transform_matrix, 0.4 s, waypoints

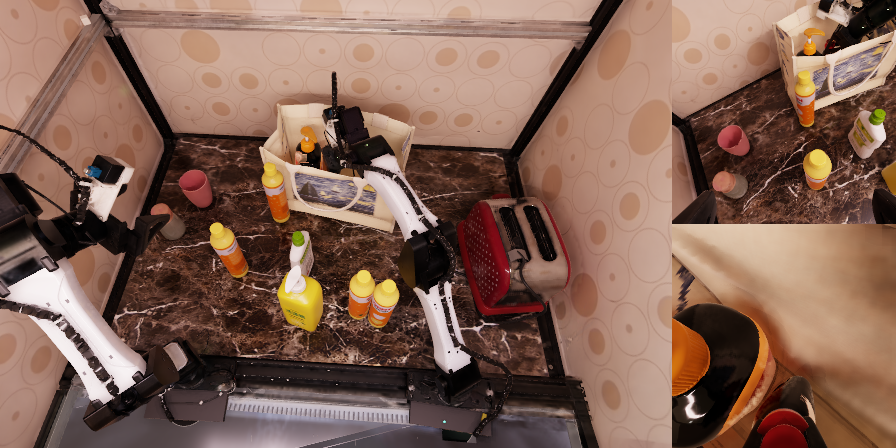R 542 0 193, 59 33 -74, 49 -87 0, 22. L 216 316 424, 77 -35 -53, -50 -86 -15, 95. Camera -119 -42 977, 50 3 -87, 6 -100 0
right matrix: 0.641 0.493 0.588 0.542 0.364 -0.870 0.333 0.000 0.676 0.001 -0.737 0.193; gripper: 0.022
left matrix: 0.399 -0.496 0.771 0.216 -0.377 -0.856 -0.355 0.316 0.836 -0.149 -0.529 0.424; gripper: 0.095

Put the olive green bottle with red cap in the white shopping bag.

right matrix: 0.638 0.491 0.593 0.541 0.360 -0.871 0.334 -0.001 0.680 0.000 -0.733 0.201; gripper: 0.000
left matrix: 0.400 -0.496 0.771 0.216 -0.377 -0.856 -0.355 0.316 0.836 -0.148 -0.529 0.424
